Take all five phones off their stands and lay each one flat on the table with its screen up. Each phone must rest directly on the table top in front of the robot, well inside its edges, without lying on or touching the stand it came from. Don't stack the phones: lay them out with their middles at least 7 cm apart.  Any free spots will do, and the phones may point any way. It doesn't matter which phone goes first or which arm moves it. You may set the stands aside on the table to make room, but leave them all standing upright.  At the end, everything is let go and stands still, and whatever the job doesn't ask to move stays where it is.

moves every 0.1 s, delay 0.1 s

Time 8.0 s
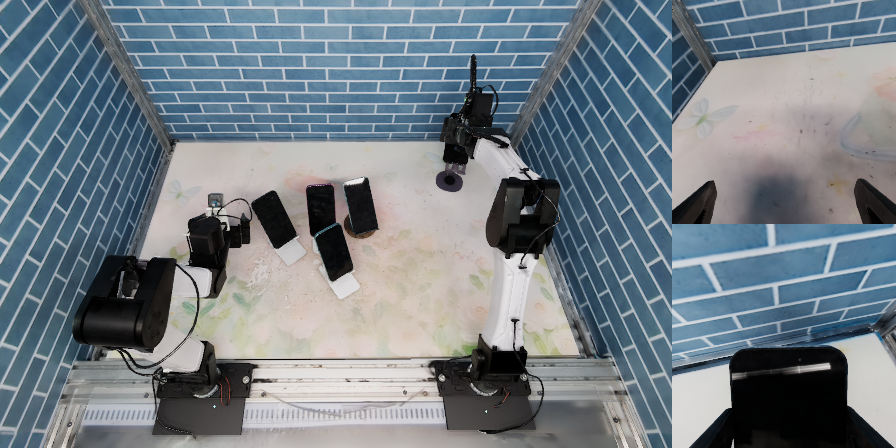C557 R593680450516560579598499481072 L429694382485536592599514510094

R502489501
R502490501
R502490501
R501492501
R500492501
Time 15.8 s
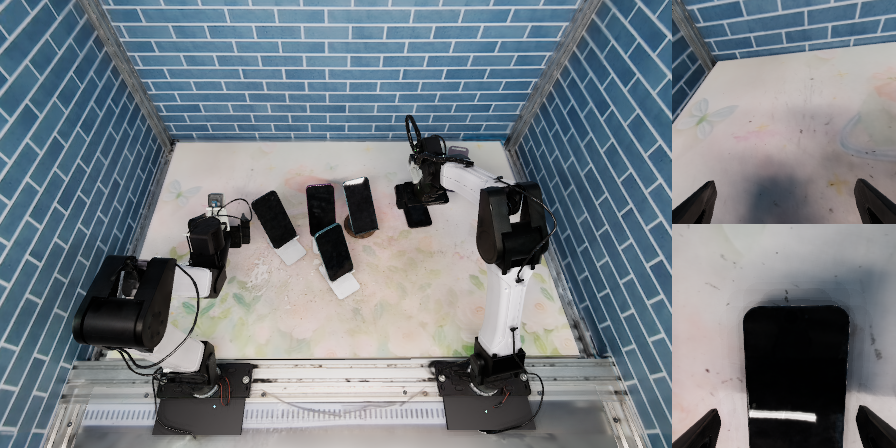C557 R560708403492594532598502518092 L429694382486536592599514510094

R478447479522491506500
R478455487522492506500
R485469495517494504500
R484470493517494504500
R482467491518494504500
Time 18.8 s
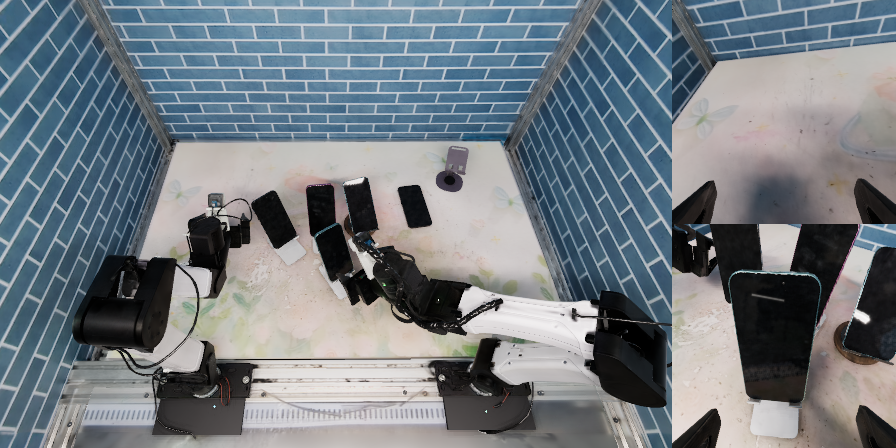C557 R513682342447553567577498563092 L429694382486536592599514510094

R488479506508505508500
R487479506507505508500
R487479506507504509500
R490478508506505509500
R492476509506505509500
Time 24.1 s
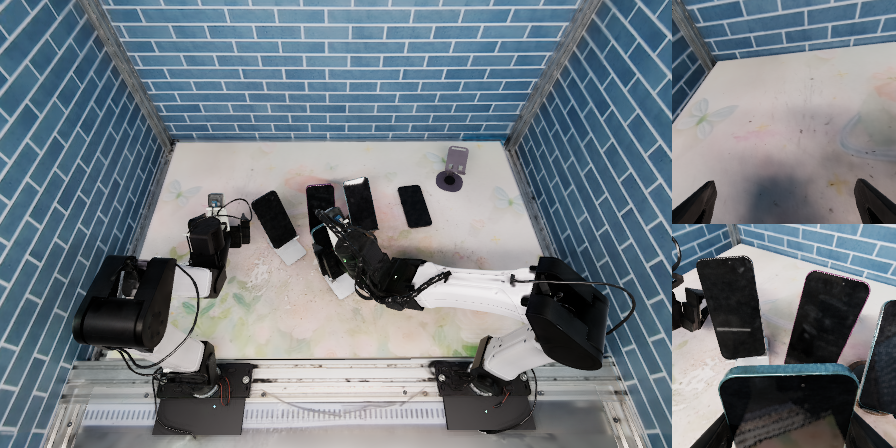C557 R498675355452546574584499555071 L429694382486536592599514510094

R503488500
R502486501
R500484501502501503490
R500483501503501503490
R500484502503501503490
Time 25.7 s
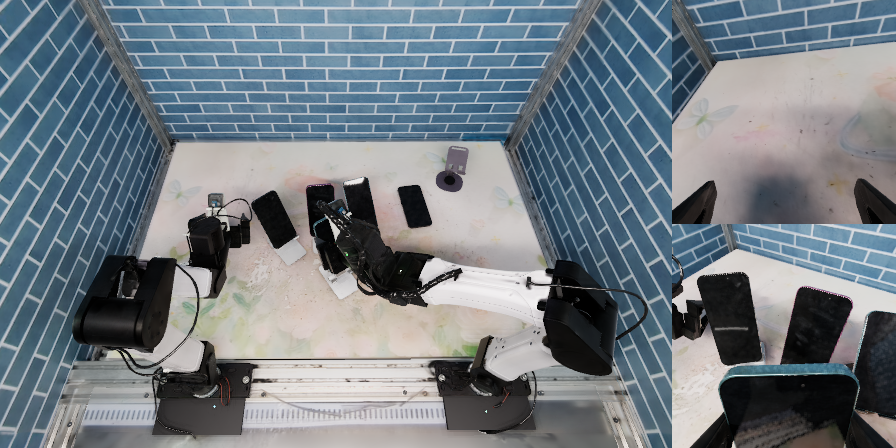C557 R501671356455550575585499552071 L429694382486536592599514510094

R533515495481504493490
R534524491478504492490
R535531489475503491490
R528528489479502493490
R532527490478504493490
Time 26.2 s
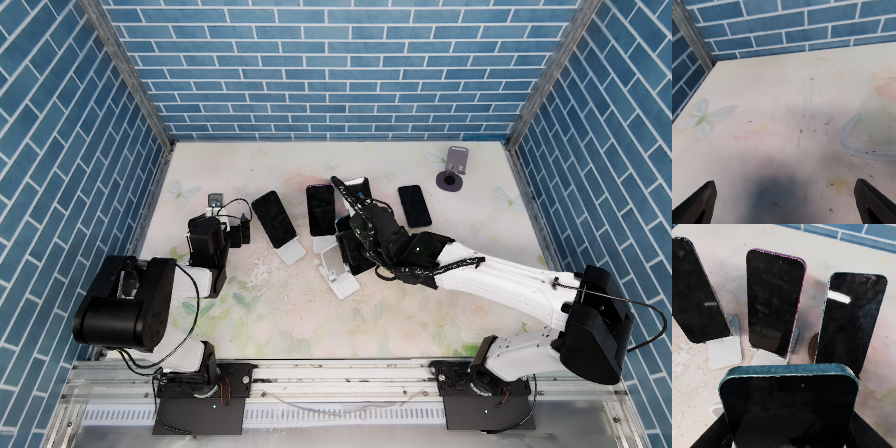C557 R515674359467568565590501544071 L429694382486536592599514510094

R534529488476504492490
R527523489479503494490
R531527491478504493490
R532534488474504492490
R526533487477502492490
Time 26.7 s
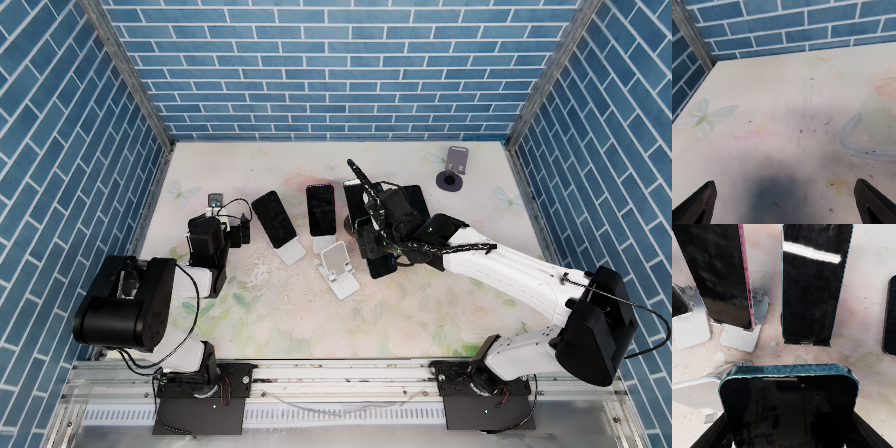C557 R525678359475580555592503538071 L429694382486536592599514510094

R530535488475503491490
R532536486473503491490
R525531486477502492490
R529534486475503491490
R531537483473502491490
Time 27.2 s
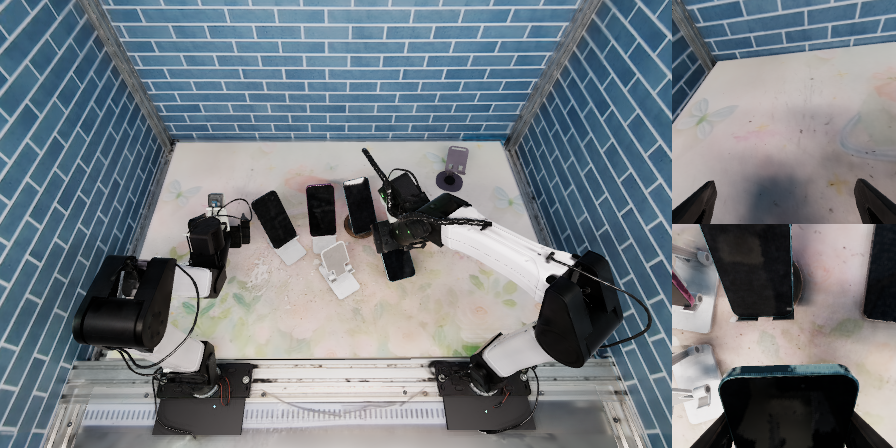C557 R538687361488592536596502528071 L429694382486536592599514510094

R524531484476501493490
R528535483475502492490
R529537481473502492490
R522532481476502493490
R522535480480501495490
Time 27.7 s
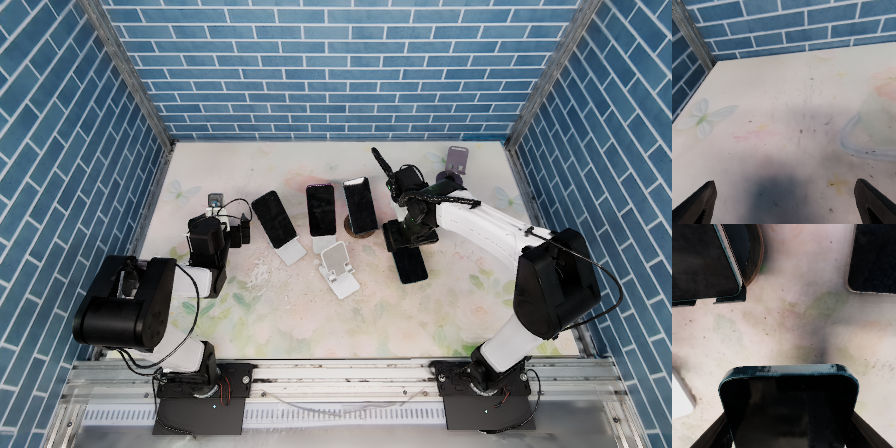C557 R547697363497599516598499522071 L429694382486536592599514510094

R519533479484500497490
R518534480486499498490
R515532478487499498490
R511532478487499498490
R507529478489499499490
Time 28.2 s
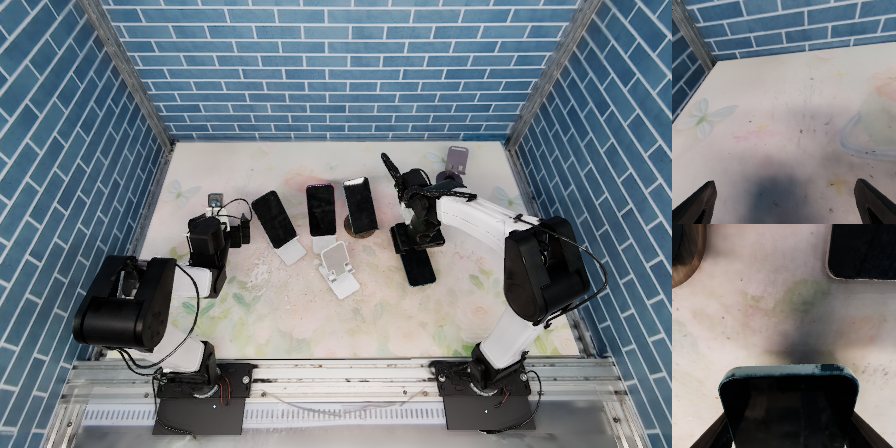C557 R552703363499599512598498521071 L429694382486536592599514510094

R506530479489499499490
R507530478489499499490
R507527478489499499490
R507526478489499499490
R507525478488500499490
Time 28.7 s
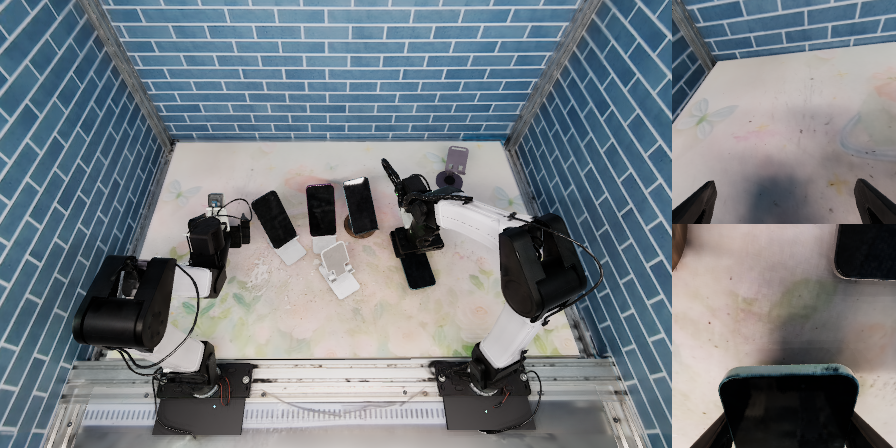C557 R552707363499599512598498522071 L429694382486536592599514510094

R507526477488500499490
R507524476488500499490
R506521475488500499490
R506519475488499499490
R506518475488499499490
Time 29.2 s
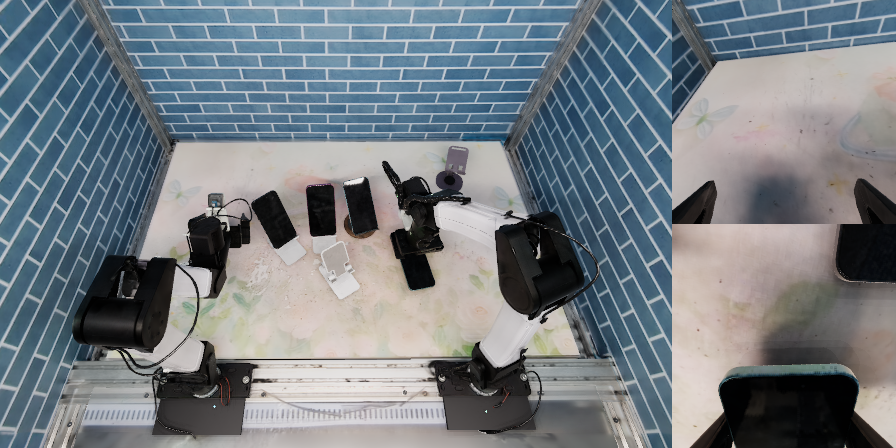C557 R553710364499599513598498522071 L429694382486536592599514510094

R506518474488500498490
R506518474488500498490
R505515477489500498490
R503508484492500499490
R502502491496500500490
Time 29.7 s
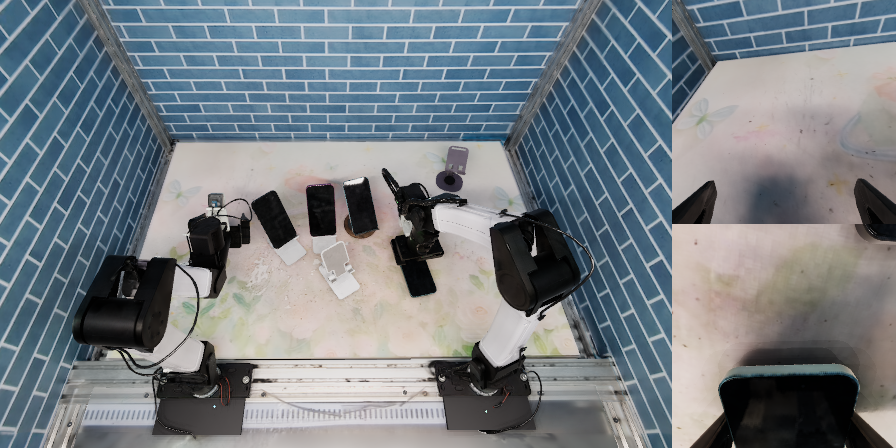C557 R554714359500600505597499523071 L429694382486536592599514510094

R501500495
R501500497
hold
hold
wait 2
R501498499500500500523 L497499490499497499500
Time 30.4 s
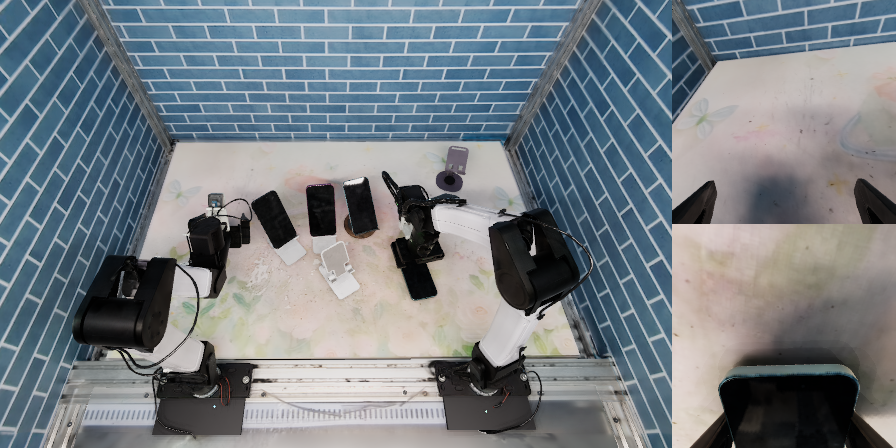C557 R554715358500600503597499523071 L429694382486536592599514510094

R501498499500500500523 L495498481499494498500
R501497500500500500518 L493492467498490497500
R499496502 L494488460498487496500
R499495503 L494488456497486496500
R498495504 L492498466495488497500
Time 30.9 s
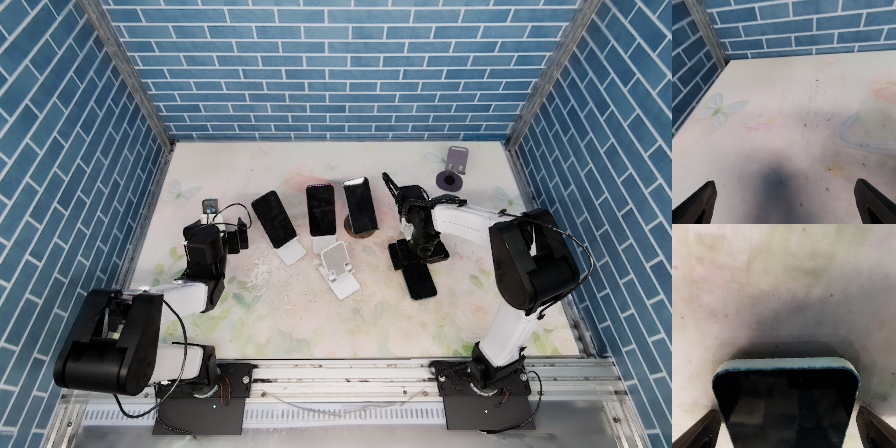C557 R555715357501600501597499522092 L429688374481534592598510517094

R498490505 L494503466491487497500
R498485506 L499502464489486497500
R497481506 L505492460491485497500
R496482509503500501500 L499489469494485498500
R496479509503500501500 L501488474493483499500
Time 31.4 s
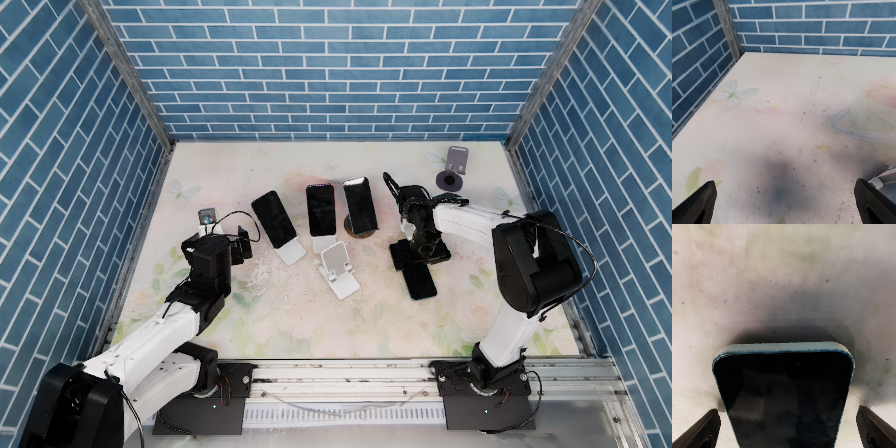C557 R555713356501600500597499522092 L433681362474537589597505526094

R497478508503500501500 L506489476491482499500
R497475507503500501500 L515481475493482499500
R497478508503500501500 L505485479496483500500
R497471508503500501500 L504491484496481501500
R497465507 L509495490496480501500
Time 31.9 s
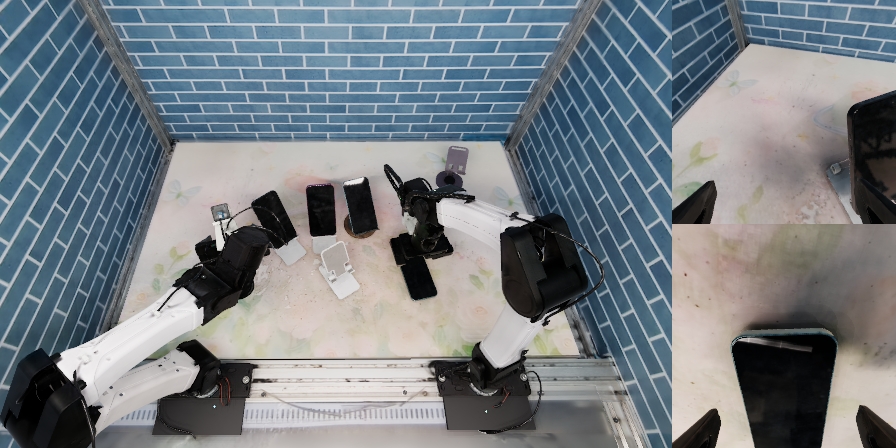C557 R555706357501600500597499522092 L443674356464544582592502539094

R497457506503500501500 L523489495497481500500
R498464506503500501500 L514491495499484501500
R499477503 L508494498500483501500
R500490501 L509497503500483501500
R499495502 L519499510499484502500
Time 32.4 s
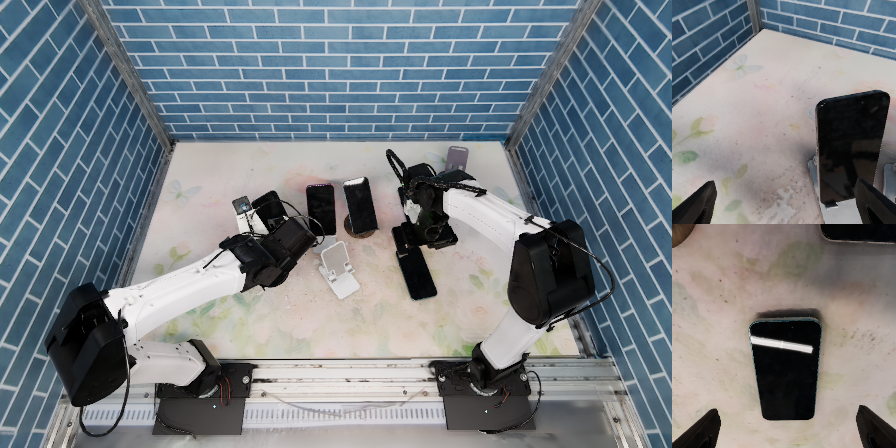C557 R555696357501600501597499522092 L456673359453550573585502553094

R498494505 L515500507500487502500
R497494507 L508498505500490503500
R497494507503500501500 L503496504500492504500
R497495507503500501500 L505495506500494505500
R498497505 L504496505499495505500
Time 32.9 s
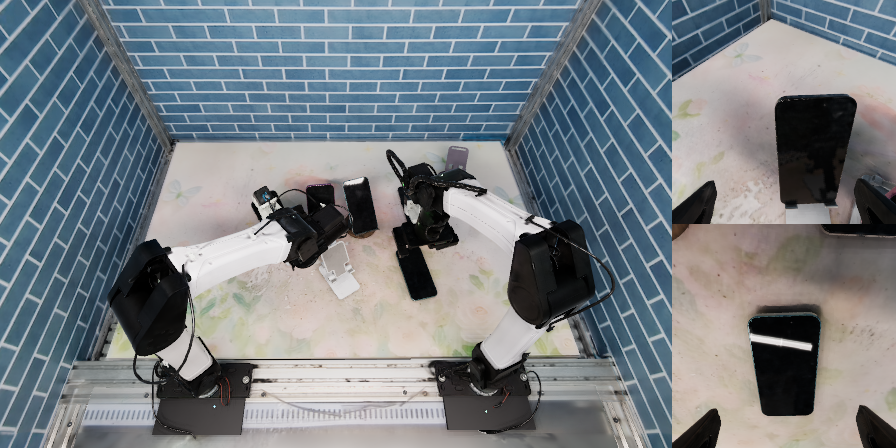C557 R555695357500600501597499522092 L465674365447552567578498563094

R499498504 L502497503499496506500
R499499503 L500497501499497506500
R499499503 L500497500498498506500
R499499502 L500497500498498506500
R499499502 L501497501498498506500
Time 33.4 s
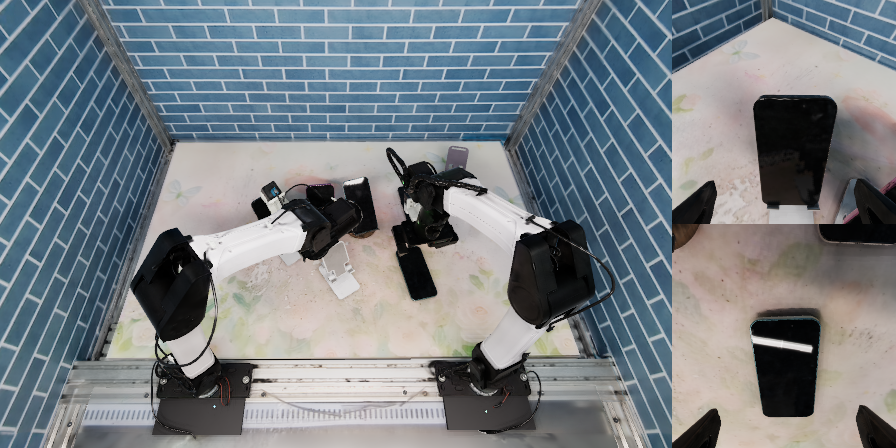C557 R554695358500600502597499522092 L468675367445552566576497565094

L501498501498498506500
L498498499498499507500
L496498496498500507500
L494497495498500507500
L494497495498500507500
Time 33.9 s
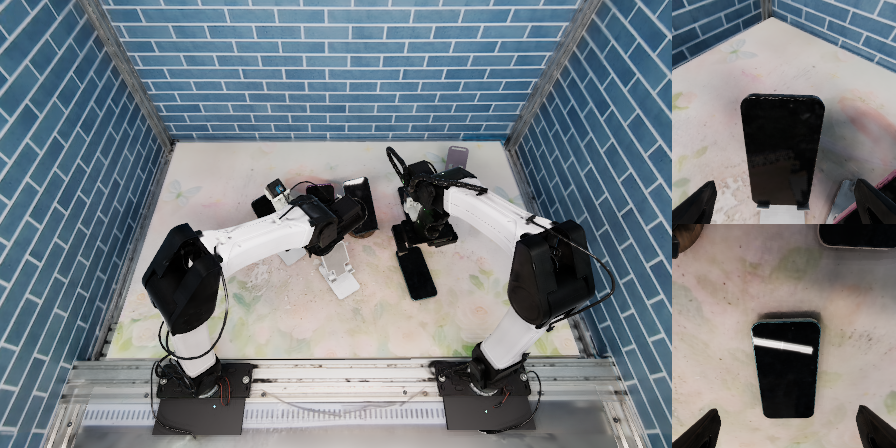C557 R554695358500600503597500522092 L470675369445552565575496567094

L493497496498500507500
L494497496498500507500
L494497496498500506500
L496497498499500505500
L497497499500500503500
L498497500
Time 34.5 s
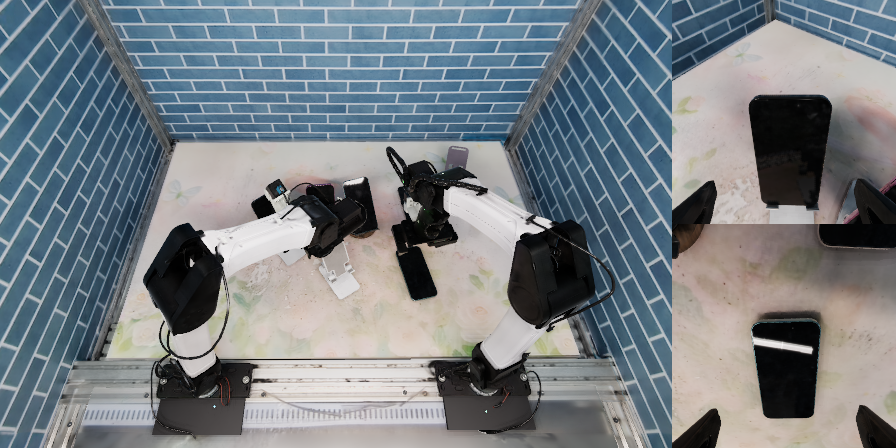C557 R554695358500600503597500522092 L468674368442551564575502567094

hold
hold
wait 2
L499502505
L498504509
L494508516
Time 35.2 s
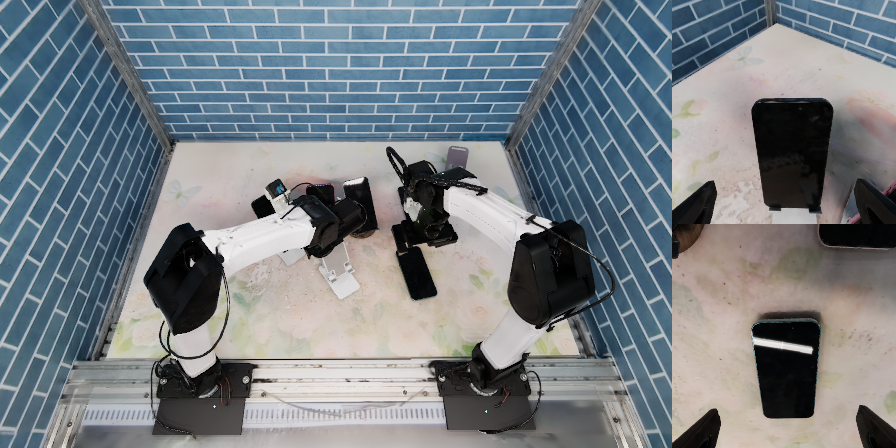C557 R554695358500600503597500522092 L468674368442550564575502566094

L490512519500499500500
L487515520
L491513513
L494513511
L495512510
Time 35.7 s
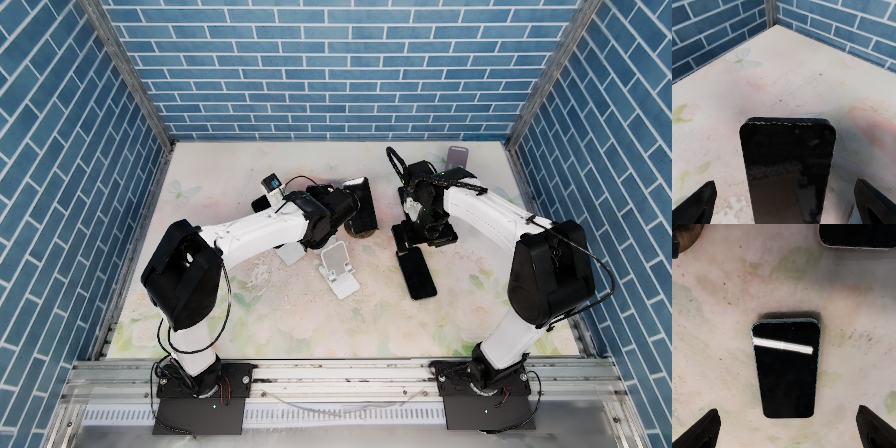C557 R554695358500600503597500522092 L465676373441550564574501568094

L493513509
L492512509
L493512508
L493511508
L494511508
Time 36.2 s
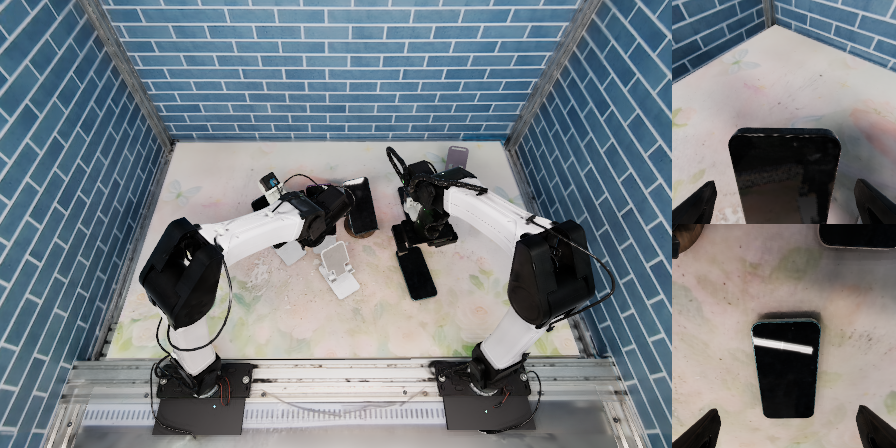C557 R554695358500600503597500522092 L463679376441549564574502567094

L495509506
L497508505
L498507503
L498507501
L497507501
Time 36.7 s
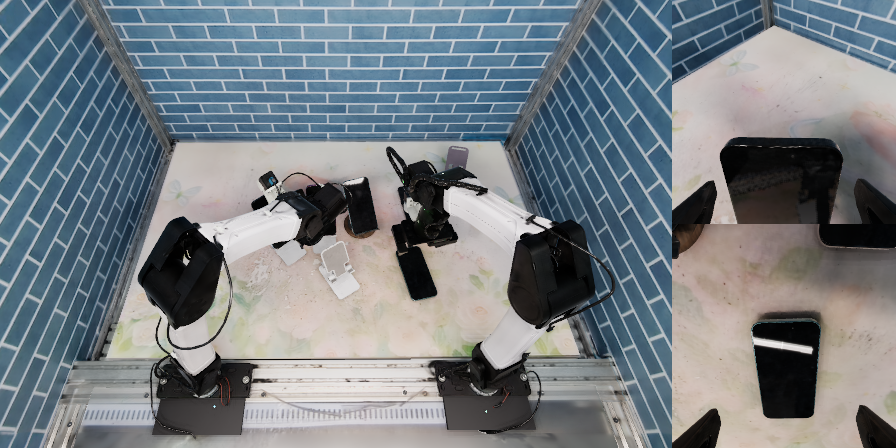C557 R554695358500600503597500522092 L462679378441549564574501567094

L497507501
L498506500
L500504500
L501503500
L501502500
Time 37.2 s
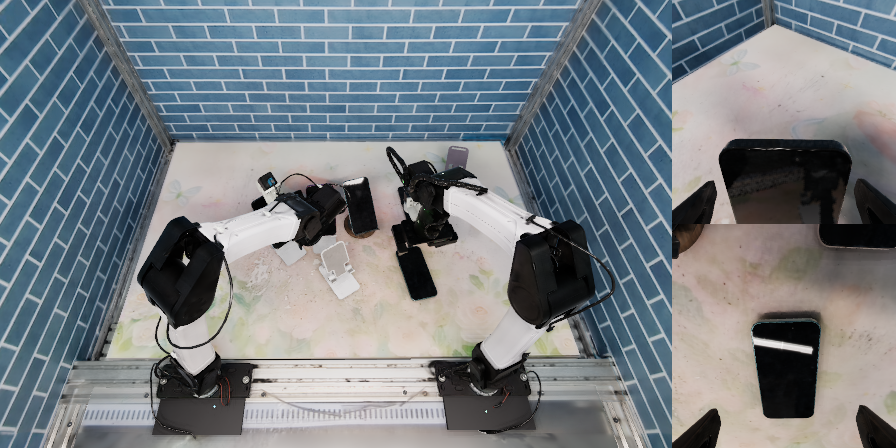C557 R554695358500600503597500522092 L461681378441549564574502567094

hold
hold
hold
L500500499500500500460
L500499500501500500460
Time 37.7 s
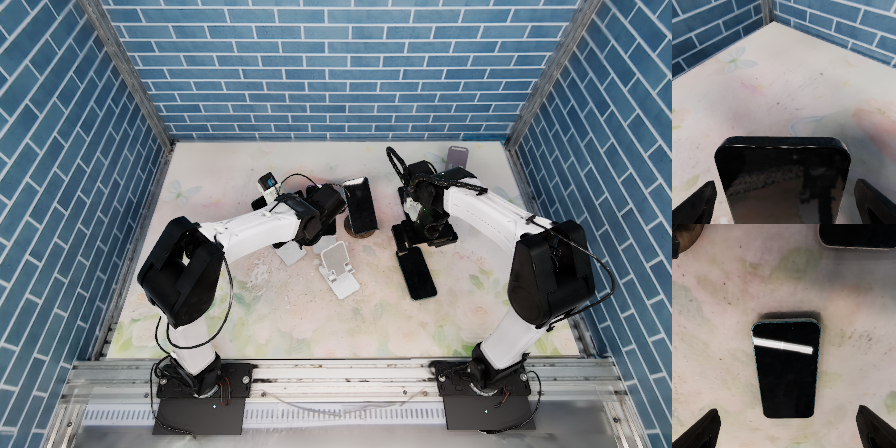C557 R554695358500600503597500522092 L462681378442550564574502567075

L500499500501500500472
L500500500501500500477
L499500499500500500477
L499499499500500500477
L498493501
L497487502
L497473503
L497460503
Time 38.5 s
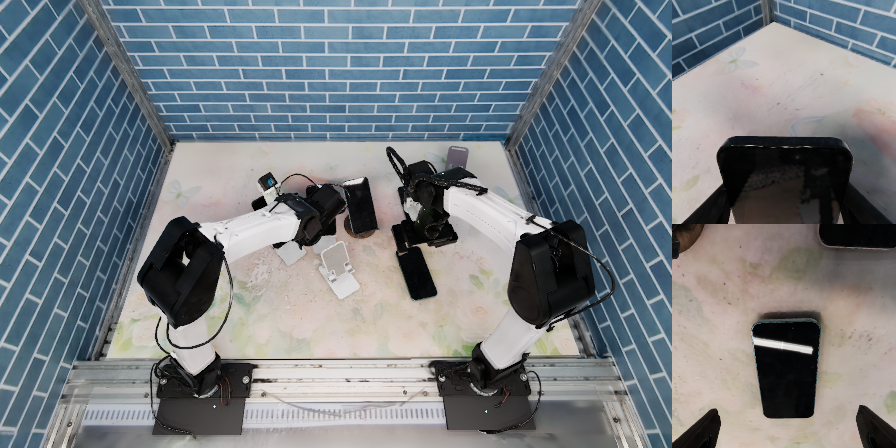C557 R554695358500600503597500522092 L461681378442551563575503567071

L497461503
L499466502503500499490
L498477500
L499482500
L500482502503500499490
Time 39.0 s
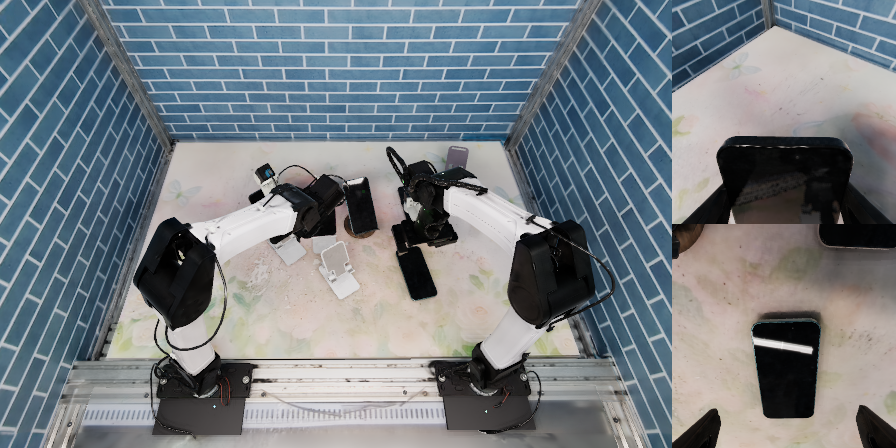C557 R554695359500600503597500522092 L461676378441552562575505566071

L500482503504500499490
L500483503504500499490
L500487502504500499490
L499492501
L499497501
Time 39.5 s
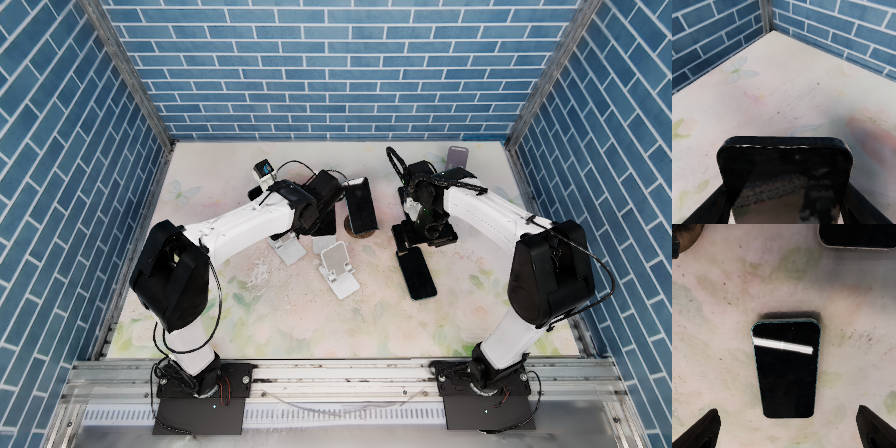C557 R554694359500600503597500522092 L461671379443551564575501566071

hold
hold
L496498496497501499490
L493498491493502496490
L486499480486504492490
L482504470481507488490
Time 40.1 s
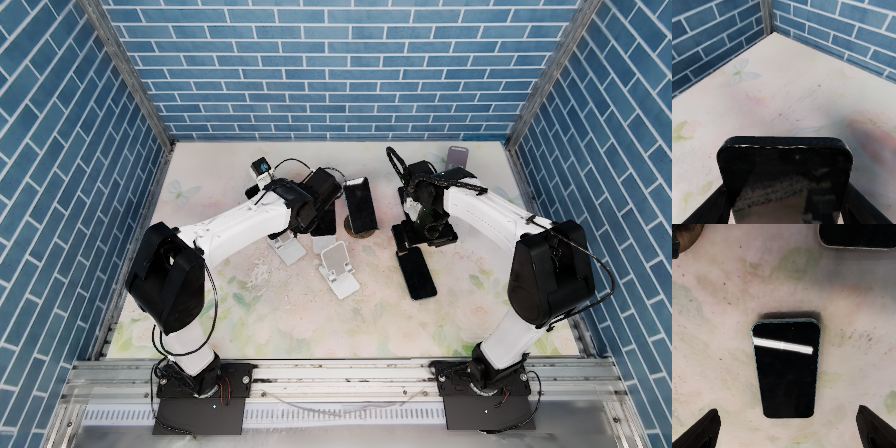C557 R554694359500600503597500522092 L459669378444554563575501566071

L479513462476509487490
L480524458473511487490
L484533459471512487490
L487538460470512486490
L489542463470513485490
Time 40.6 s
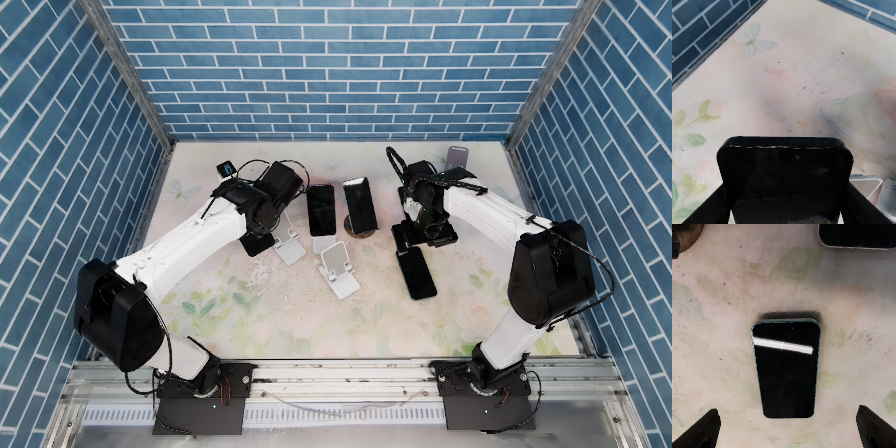C557 R554694359500600503597500522092 L447670364457575551580505560071

L491543465471513484490
L494547469472513483490
L498549472472514482490
L502552478473514481490
L505552482474514480490
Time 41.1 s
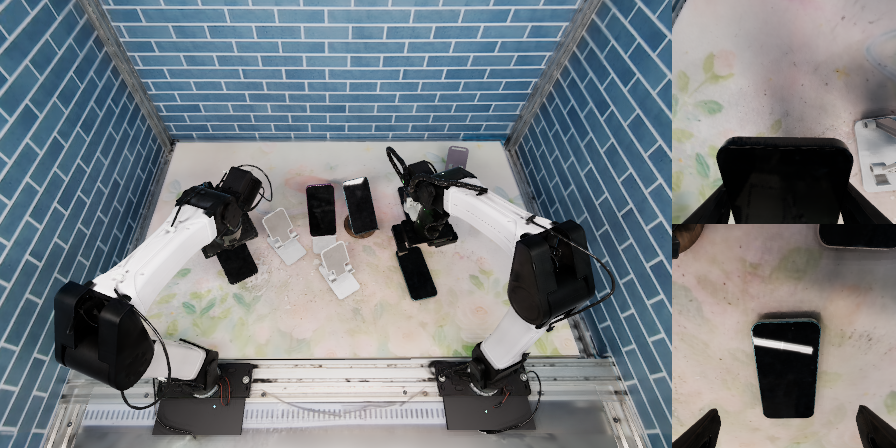C557 R554694359500600503597500522092 L437683354474592528585509552071

L509554488475514480490
L511557491475514480490
L514554493481511483490
L515547494488509486490
L515539495493506488490
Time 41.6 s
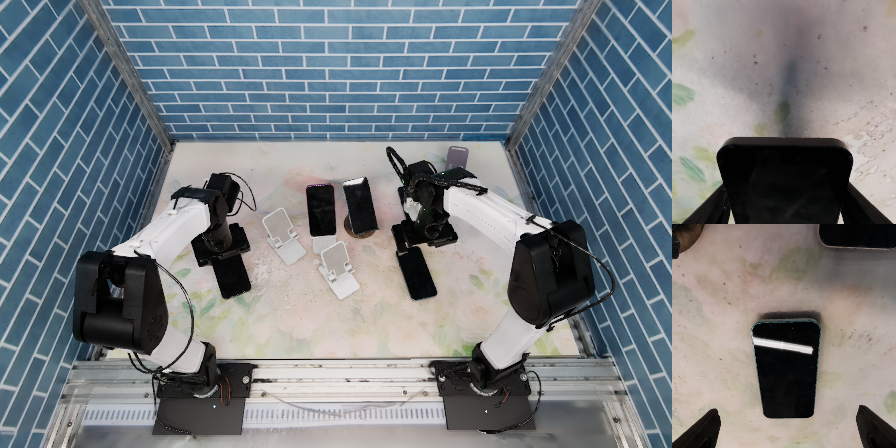C557 R554694359500600503597500522092 L435700352489599506591508540071

L513527496495504490490
L512525497496502492490
L512524496496501492490
L511526494495501493490
L511525493495501493490
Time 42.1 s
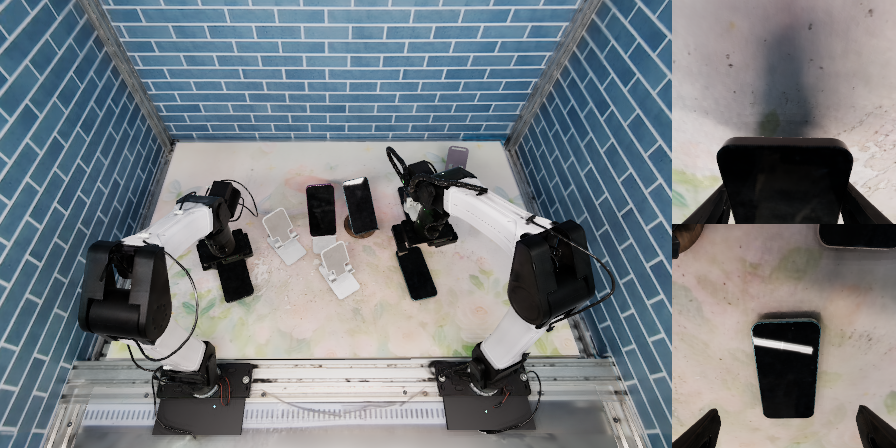C557 R554694359500600503597500522092 L436706353492600506592505538071

L510523493495500493490
L510522492496500493490
L510522492495500494490
L510522491495500494490
L510519491495500494490
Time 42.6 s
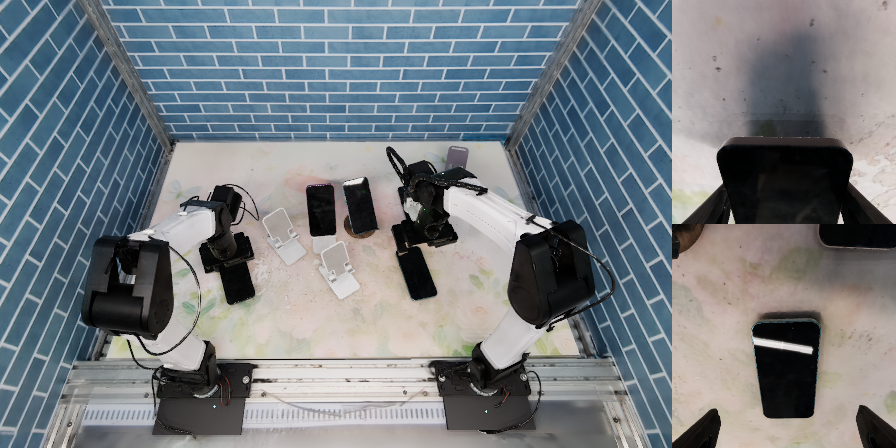C557 R554694359500600503597500522092 L436710353493600506593505538071

L510516491495500494490
L510514491495500494490
L510513490495500494490
L510514490494500494490
L510514489494500494490
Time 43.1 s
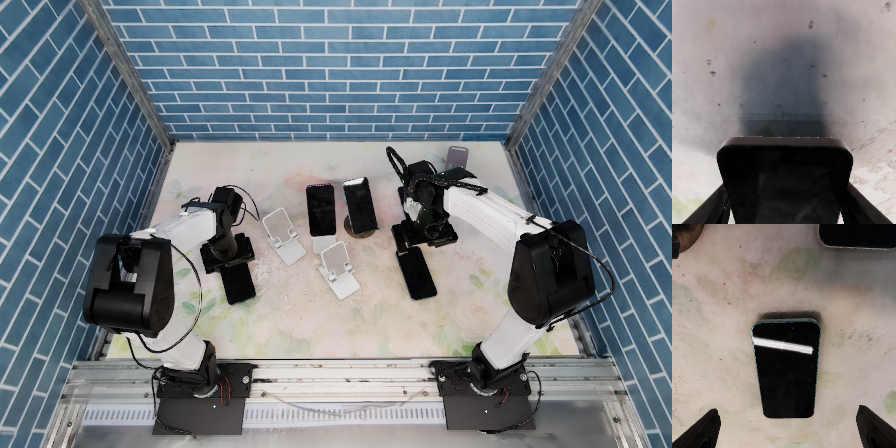C557 R554694359500600503597500522092 L436711354493600506593504538071

L509512490495500495490
L507506493497500496490
L504502498499500497490
L502500500
hold
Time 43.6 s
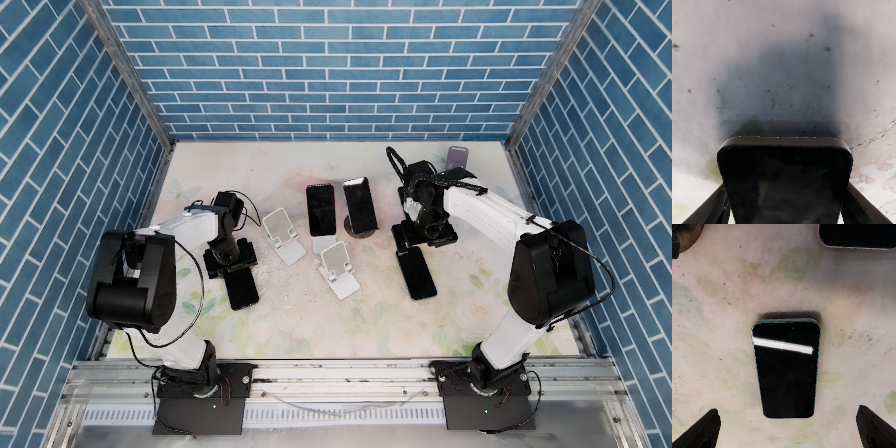C557 R554694359500600503597500522092 L439714351498600502593501537071

hold
hold
hold
L499499500500500501524
L499498500500500501523
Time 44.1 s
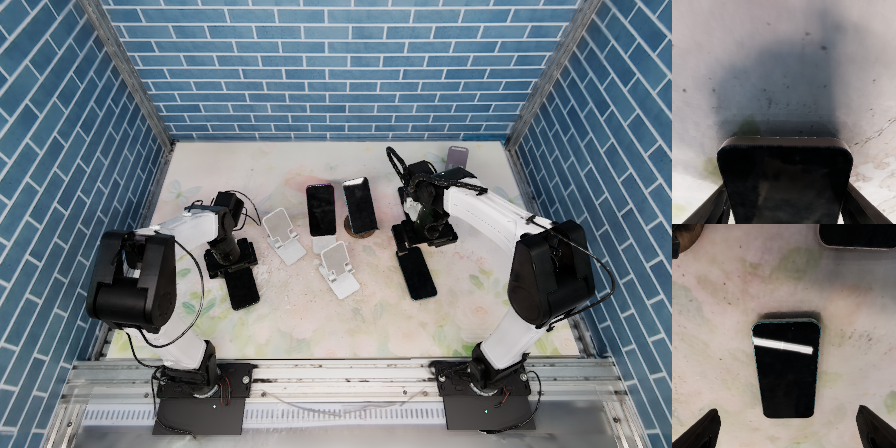C557 R554694359500600503597500522092 L439714351499600502593500537072

L499497500500500501519
L499496500
L499489500
L499480500
L500473501502500501500
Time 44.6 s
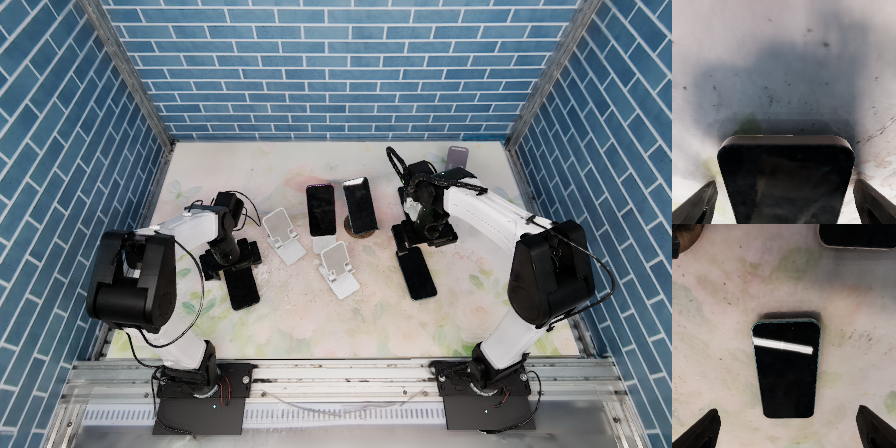C557 R554694359500600503597500522092 L439714350499600501593501537092

L500469501506501501500
L506460496513503503500
L513452492518504505500
L522450491521505507500
L526454493522503508500
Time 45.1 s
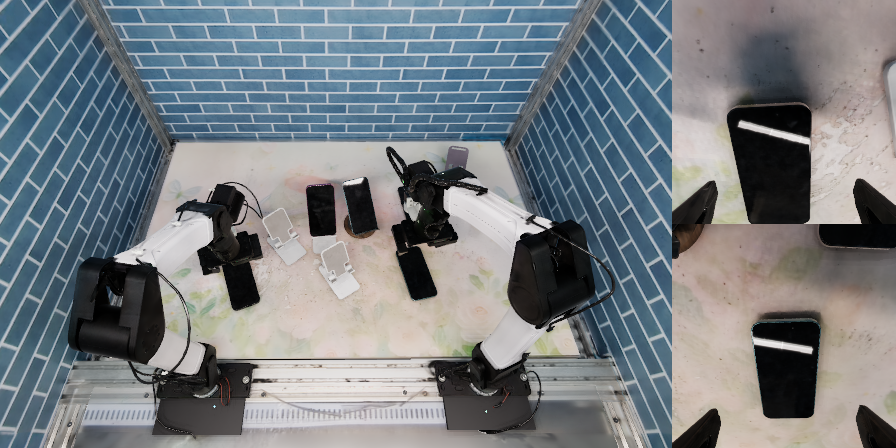C557 R554694358500600503597500522092 L444698350498598519595496531092

L529463499522501508500
L530469505522500508500
L529473513523498508500
L529472521525498507500
L522473524523496504500
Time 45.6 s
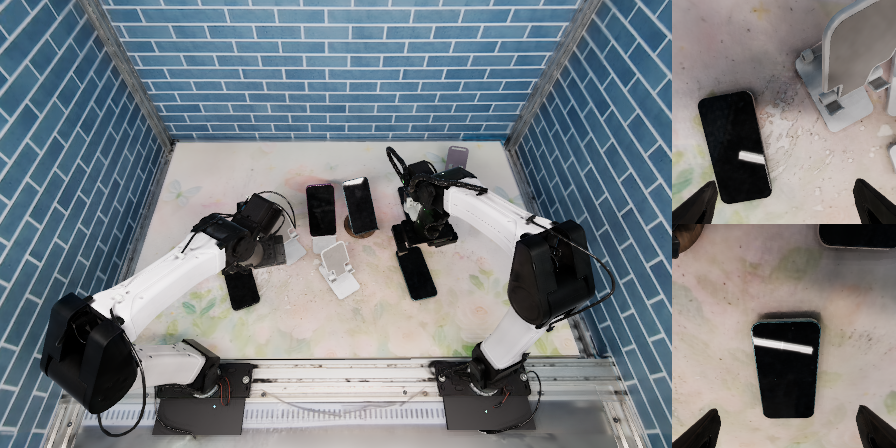C557 R554694358500600503597500522092 L459688349492591541598500520092

L524473529524497503500
L528473532525498503500
L527475529523498502500
L531474531524499502500
L532473534526499502500
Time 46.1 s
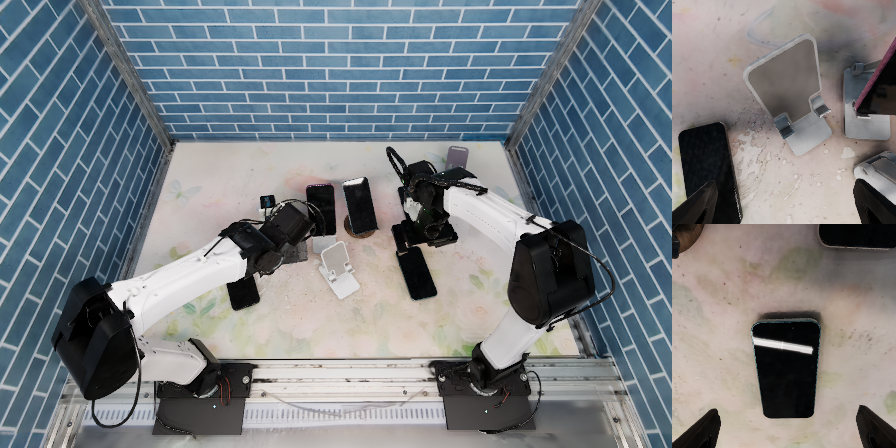C557 R554694358500600503597500522092 L470684355488580560599502516092

L530474532524499501500
L531475532524500501500
L530473532524500500500
L531473531524501501500
L523475524519500500500
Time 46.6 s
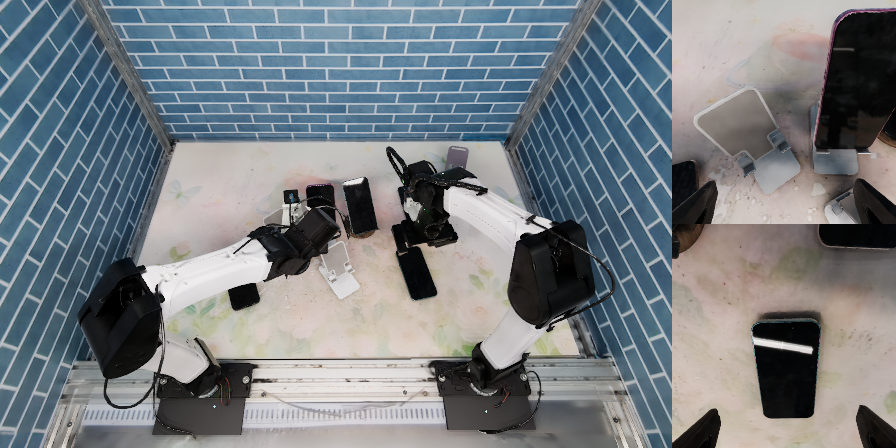C557 R554694358500600503597500522092 L480682363488566574599503513092

L520476521516500499500
L518476519514499499500
L519478517512499499500
L518481514511499499500
L514482512510499499500
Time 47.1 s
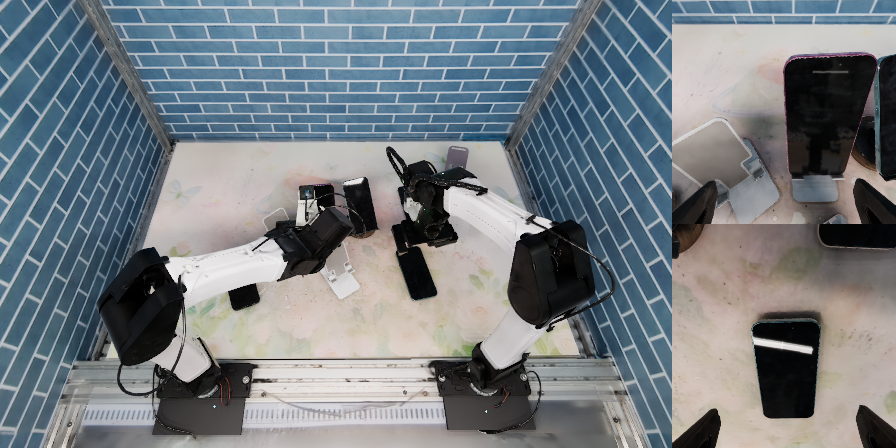C557 R554694358500600503597500522092 L487680368489557581599504511092

L512483511509499499500
L512483511508499499500
L513483511508499499500
L512484510508499499500
L509485508508499499500
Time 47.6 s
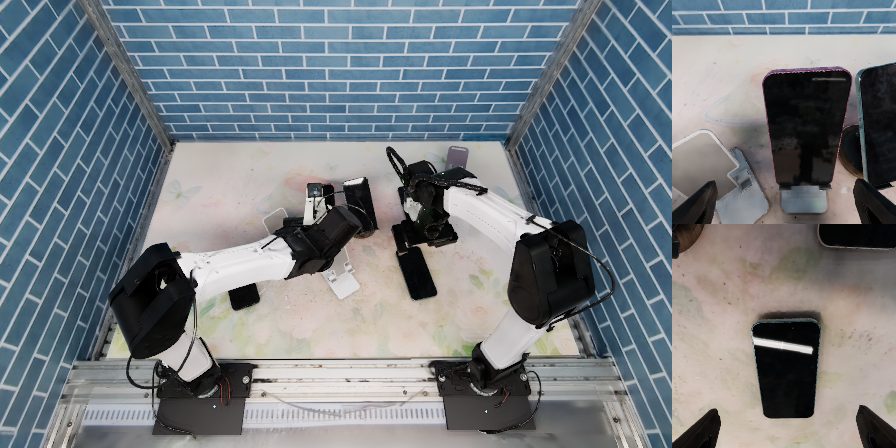C557 R554694358500600503597500522092 L491679371489554584599504511092

L506486507507499498500
L505486506506499498500
L504487506505499498500
L503488505505499499500
L503488505505499499500
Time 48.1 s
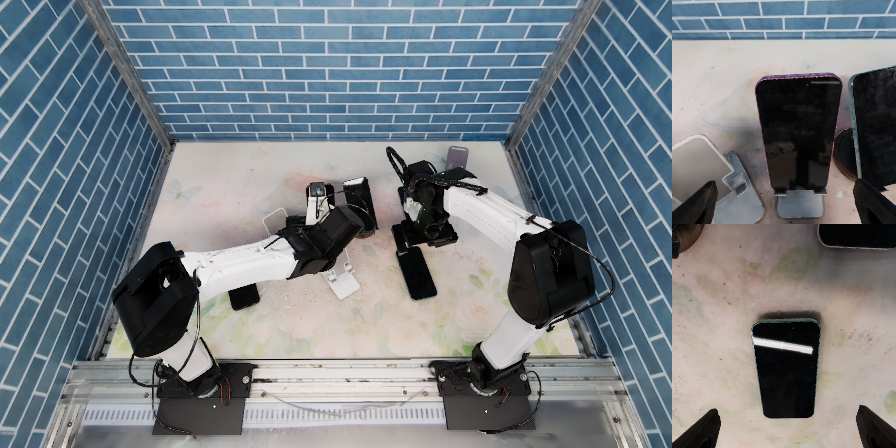C557 R554694358500600503597500522092 L492678371489552585599504510093

L503489505505499499500
L503491503503499499500
L502495502
hold
L499502500
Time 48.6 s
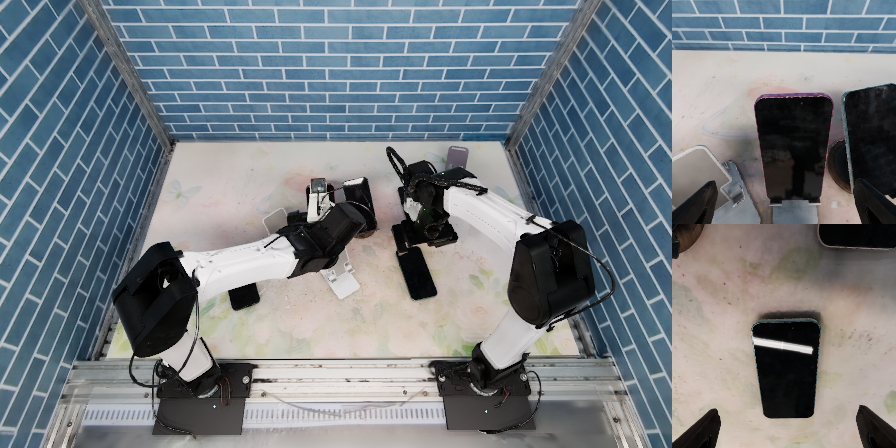C557 R554694358500600503597500522092 L493674373489548587599502511093

L499503499
L499502499
L499502499
L499502499
L499502499
L499502499
L499502499
L499502499
L502503504500499500500
L505504509501498500500
L506507519502498500500
L505506525504497499500
L503503527505497497500
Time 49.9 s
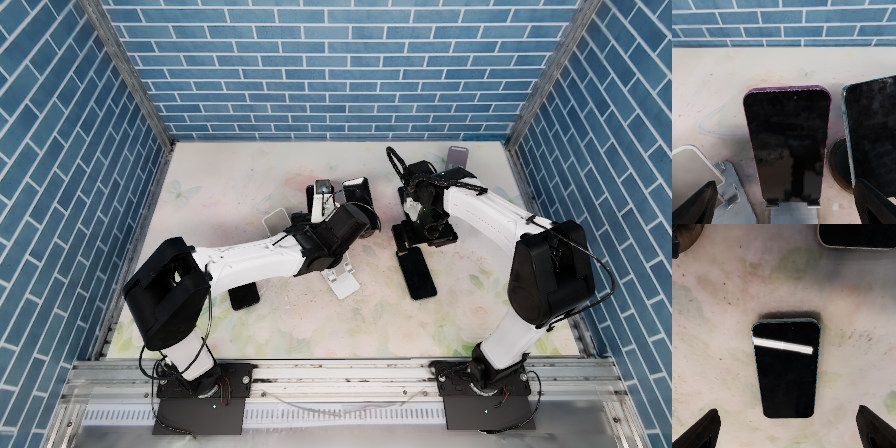C557 R554694358500600503597500522092 L494678375487549586599505512093

L502497521505498497500
L502494519504499497500
L502493517504500497500
L502496518503500497500
L501499516502500497500
